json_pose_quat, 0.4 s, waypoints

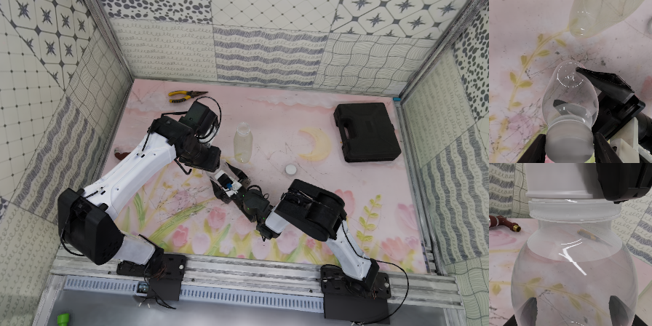R 294 129 80, 72 69 -3, 67 -69 29, 62. L 276 152 175, 20 -22 -96, -26 -95 17, 41. Camera -98 26 920, 46 3 -89, 8 -100 1
{"right": {"position": [0.294, 0.129, 0.080], "rotation": [0.163, -0.622, -0.362, -0.675], "gripper": 0.062}, "left": {"position": [0.276, 0.152, 0.175], "rotation": [0.098, 0.982, -0.119, 0.112], "gripper": 0.041}}

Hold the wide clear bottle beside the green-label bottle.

{"right": {"position": [0.294, 0.130, 0.085], "rotation": [0.166, -0.617, -0.361, -0.680], "gripper": 0.021}, "left": {"position": [0.277, 0.151, 0.175], "rotation": [0.099, 0.979, -0.132, 0.116], "gripper": 0.036}}
